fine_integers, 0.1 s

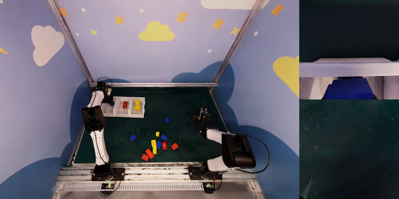R 369 -350 63, 76 -20 -62, -27 -96 -1, 97. L 547 391 67, 38 -2 -92, -5 -100 -1, 43. Camera -113 48 908, 63 -1 -78, -1 -100 0
36910,-34967,6282,27067,-3827,13197,9671,54698,39077,6650,30750,-839,6125,4287

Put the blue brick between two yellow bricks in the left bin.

36918,-34962,6303,27057,-3837,13222,9668,55212,38611,6280,30604,-799,6205,0
